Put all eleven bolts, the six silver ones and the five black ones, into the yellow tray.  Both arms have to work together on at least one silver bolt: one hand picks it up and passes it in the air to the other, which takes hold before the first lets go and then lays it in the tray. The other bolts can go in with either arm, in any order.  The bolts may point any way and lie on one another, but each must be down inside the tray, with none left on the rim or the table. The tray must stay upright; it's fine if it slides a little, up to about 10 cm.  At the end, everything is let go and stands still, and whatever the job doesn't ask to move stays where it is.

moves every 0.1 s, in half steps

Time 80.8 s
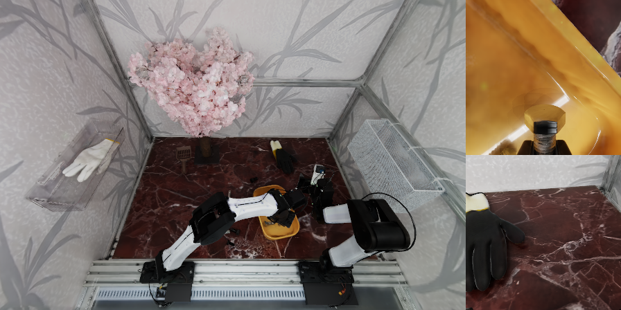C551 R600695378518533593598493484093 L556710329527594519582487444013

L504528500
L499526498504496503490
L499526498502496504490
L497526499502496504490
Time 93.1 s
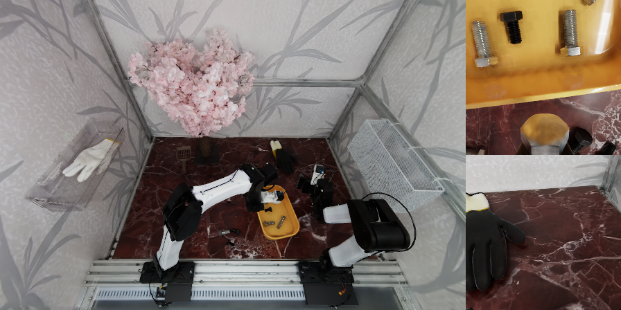C551 R600695378517533593598493484093 L528690337519598502509500400015

L554478513505488502490
L550500506504490503490
L546520506503488505490
L553528511504488503490
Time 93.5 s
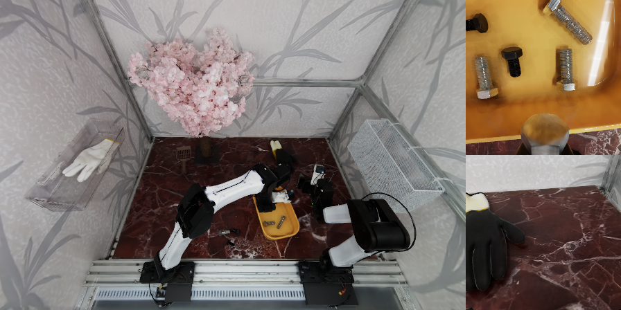C551 R600695378517533593598493484093 L537692337517598502513500401015

L543548514505488502490
L529558512506488499490
L524562517507488496490
L516552519508490498490
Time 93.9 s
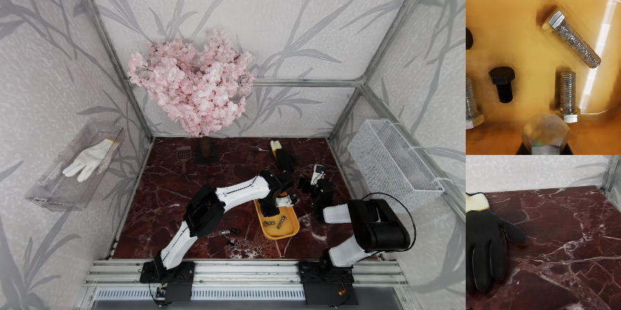C551 R600695378517533593598493484093 L541702336516599502517499401015

L516550519508492498490
L514542518507494496490
L513538516507494496490
L510536515507496496490
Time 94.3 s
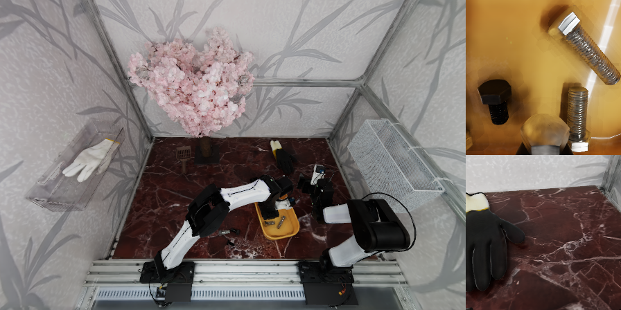C551 R600695378517533593598493484093 L541709336516599502519499402015

L510530515508496498490
L508524516508496498490
L510520515508496498490
L507518514506496499490
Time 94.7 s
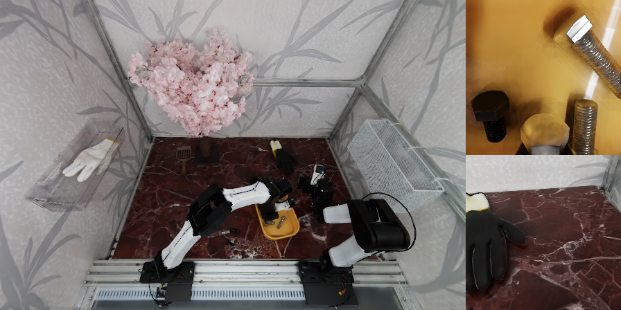C551 R600695378517533593598493484093 L542712337516599503521500402015

L506520512506498499490
L504522512
L503518510
L504512512
